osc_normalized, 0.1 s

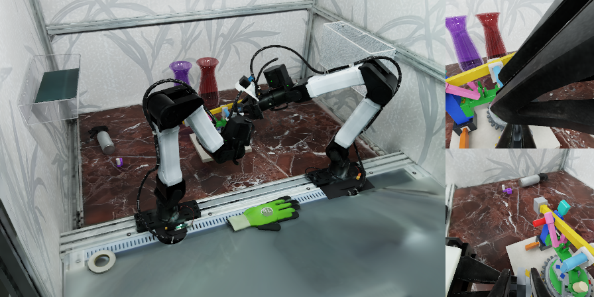R 231 -5 191, 31 85 -42, 94 -34 0, 21. L 224 2 140, 93 -32 -17, -33 -94 -8, 8. Camera -805 397 861, 76 -26 -60, -32 -95 0

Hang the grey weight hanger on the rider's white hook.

[0.000, 0.000, 0.000, 0.000, 0.000, 0.000, 0.53, 0.003, -0.008, 0.008, 0.006, -0.006, -0.002, 1.00]
